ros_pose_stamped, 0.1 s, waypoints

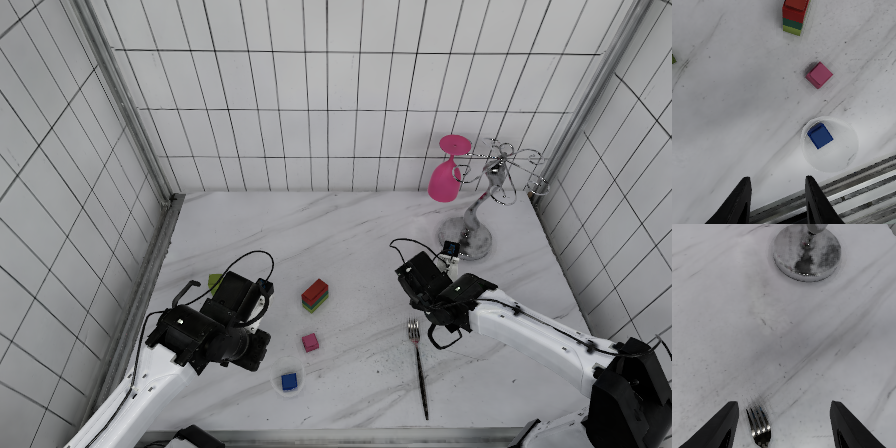R 319 -176 143, 62 -26 -74, -33 -94 5, 66. L 186 213 171, 34 -13 -93, -39 -92 -1, 36. Camera -130 60 897, 65 -1 -76, 0 -100 1
right_pose: {position: {x: 0.3194, y: -0.1756, z: 0.1427}, orientation: {x: 0.922, y: -0.146, z: 0.349, w: 0.085}}
right_gripper: {position: 0.0660}
left_pose: {position: {x: 0.1857, y: 0.2134, z: 0.1709}, orientation: {x: 0.963, y: -0.194, z: 0.183, w: 0.033}}
left_gripper: {position: 0.0360}

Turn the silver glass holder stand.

right_pose: {position: {x: 0.4112, y: -0.2129, z: 0.1517}, orientation: {x: 0.794, y: -0.222, z: 0.541, w: 0.168}}
right_gripper: {position: 0.0659}
left_pose: {position: {x: 0.1851, y: 0.2127, z: 0.1709}, orientation: {x: 0.964, y: -0.192, z: 0.181, w: 0.032}}
left_gripper: {position: 0.0364}
